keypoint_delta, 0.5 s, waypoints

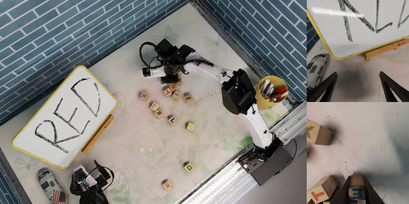R 36 1087 414, -31 95 -5, -14 1 99, 29. L -272 1034 14, -50 44 74, 84 3 55, 94. Camera 1107, -1 96 27, 100 1 0

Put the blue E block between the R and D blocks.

R499449502499501529507501472
